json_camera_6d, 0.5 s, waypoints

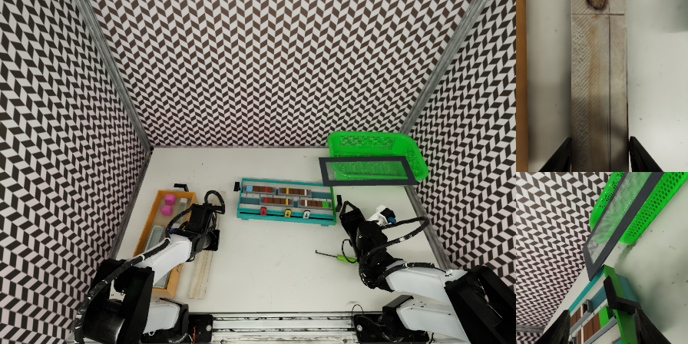R 307 126 866, 4 -59 80, 54 69 48, 52. L -172 229 906, 4 20 98, 100 8 -5, 46. Camera 883, 1 -63 -77
{"right": {"position": [0.307, 0.126, 0.866], "rotation": [0.842, -0.415, -0.345, 0.538, 0.690, 0.485], "gripper": 0.052}, "left": {"position": [-0.172, 0.229, 0.906], "rotation": [0.086, -0.976, 0.198, 0.996, 0.077, -0.053], "gripper": 0.046}}

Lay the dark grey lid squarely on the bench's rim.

{"right": {"position": [0.422, 0.075, 0.945], "rotation": [1.000, -0.009, 0.015, -0.005, 0.698, 0.716], "gripper": 0.052}, "left": {"position": [-0.172, 0.229, 0.906], "rotation": [0.086, -0.976, 0.198, 0.996, 0.077, -0.054], "gripper": 0.035}}
